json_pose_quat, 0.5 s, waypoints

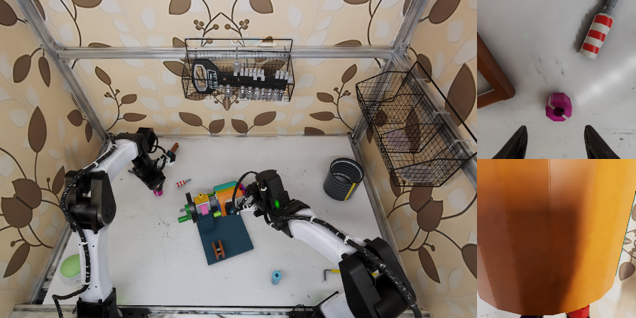R 358 -94 151, 68 40 -61, 59 20 78, 20. L 444 264 58, 2 -2 -100, -67 -74 0, 54. Camera -112 -78 901, 63 3 -78, 2 -100 -2
{"right": {"position": [0.358, -0.094, 0.151], "rotation": [0.193, 0.495, 0.749, 0.396], "gripper": 0.020}, "left": {"position": [0.444, 0.264, 0.058], "rotation": [0.003, 0.932, -0.362, 0.014], "gripper": 0.054}}

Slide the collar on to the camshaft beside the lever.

{"right": {"position": [0.353, -0.086, 0.152], "rotation": [0.176, 0.485, 0.754, 0.408], "gripper": 0.000}, "left": {"position": [0.442, 0.264, 0.053], "rotation": [-0.002, 0.934, -0.357, 0.001]}}
